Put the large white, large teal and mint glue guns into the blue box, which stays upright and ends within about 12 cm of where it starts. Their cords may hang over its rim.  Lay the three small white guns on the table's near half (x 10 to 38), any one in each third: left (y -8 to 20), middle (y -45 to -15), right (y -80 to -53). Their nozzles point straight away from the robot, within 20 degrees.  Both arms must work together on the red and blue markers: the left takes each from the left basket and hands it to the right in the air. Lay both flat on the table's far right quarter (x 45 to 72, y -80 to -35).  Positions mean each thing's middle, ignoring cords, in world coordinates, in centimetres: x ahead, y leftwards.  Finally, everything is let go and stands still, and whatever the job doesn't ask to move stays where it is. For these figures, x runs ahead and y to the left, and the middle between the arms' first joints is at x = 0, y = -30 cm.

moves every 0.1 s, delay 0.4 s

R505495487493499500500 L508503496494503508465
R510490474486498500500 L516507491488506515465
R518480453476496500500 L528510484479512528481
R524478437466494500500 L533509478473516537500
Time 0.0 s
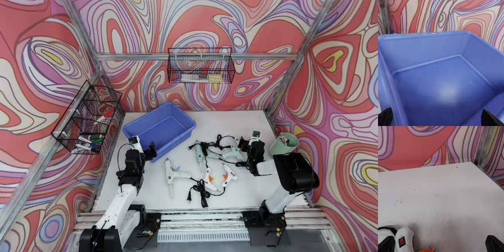C551 R596700387521530593598500478093 L441679364499531595597477509094

R525489425456491501500 L533512473469521542500
R521499419448488502500 L530520469465523545500
R518506409443486504500 L526525465462527546500
R516503399441484506500 L526524463462531545500
R514495394442481509500 L525520462463535541500
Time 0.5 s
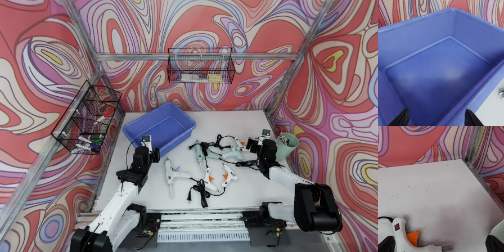C551 R604687375521542588597497478093 L455680361506547588600500493059

R510488392445480511500 L525518461464538537500
R501492405451480513500 L526521459464542532500
R491498418458480514500 L529524458463546527500
R481504442471483513500 L531529457462549522500
R479503463483487511500 L534532457462551517500
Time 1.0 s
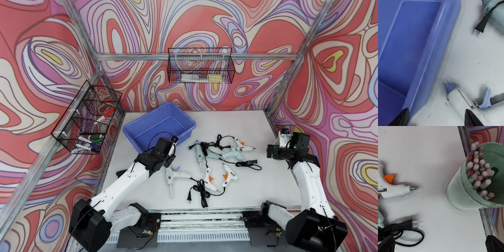C551 R620678350517581556598489487093 L472684352505580559578534447059

R482501479491492508500 L529529460466545511500
R487498489496495506500 L524524464471539506500
R491497493498497504500 L512513473480526503500
R492496495499498504500 L504504481487516502500
R494497496499499503500 L500499486492509501500
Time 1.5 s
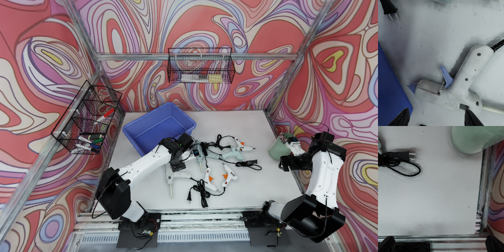C551 R622677328503598522600496504093 L487694341500598520525519405059

R496498498 L498498489494505502500
R498499499 L498499490494503502500
L498499490494502502500
L498499492495502502500
L498501493497501502500
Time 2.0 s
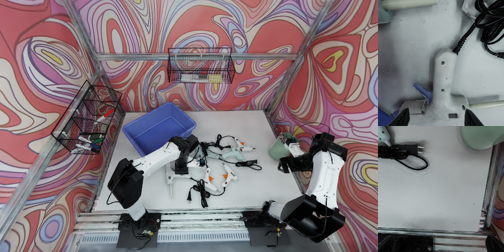C551 R620676326499598520600499508093 L492699336501600503499503400059

L498501496
L499500498
hold
hold
hold
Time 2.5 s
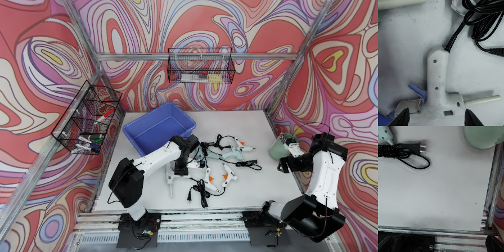C551 R619676326498598519600501508093 L492699333499600499497499400059

hold
L501508502
L501515503
L502529504500500499500
L502541504500501500500
L502544505
L504542508
L505535509503501497500
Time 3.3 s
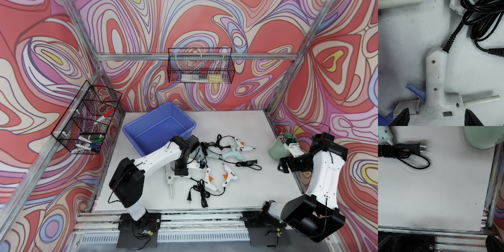C551 R619676326498598519600501508093 L492700333499600498496498400059

L504531508503501497500
L503526506503501497500
L503522505502501498500
L502518504
L501514503
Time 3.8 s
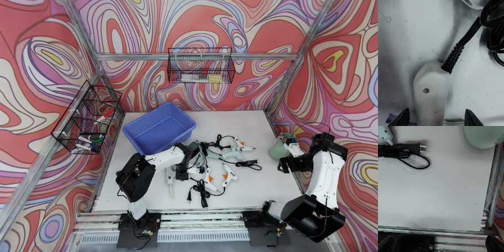C551 R619676326498598519600500508093 L492715333497600496496496400059

L499510501
L498509501
L498509501
L498509500
L498509500
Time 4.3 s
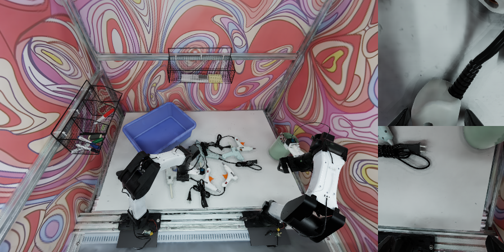C551 R619676326498598519600500508093 L493721334498600497495497400059

L498509500
L498509500501500499460
L498509500501500499460
L496509498499500500461
L496509496499500500468
L496509496499500501468
L496509496498500501468
L496503496
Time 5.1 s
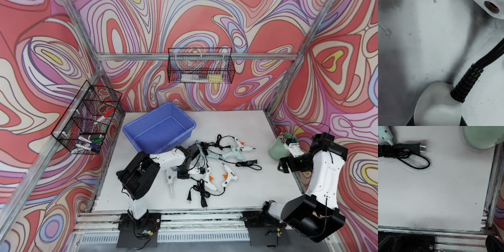C551 R619676326498598519600500508093 L493721335499600500495500400033

L496497496
L496486496
L496475496
L497470497
L499466500
L499472501
L498477501
L498482501503500498490
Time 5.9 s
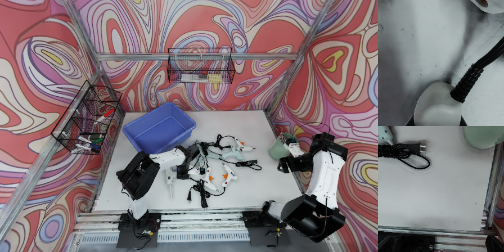C551 R619676326498598519600500508093 L493720334498600497495497400033

L499484502503500498490
L500484503503500498490
L500486503503500498490
L500491503
L500496503
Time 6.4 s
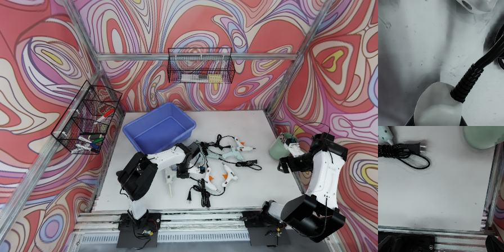C551 R619676326498598519600500508093 L493716334497600496495496400033

L499499502
L500500502
L500501502
L500500502
L500500502
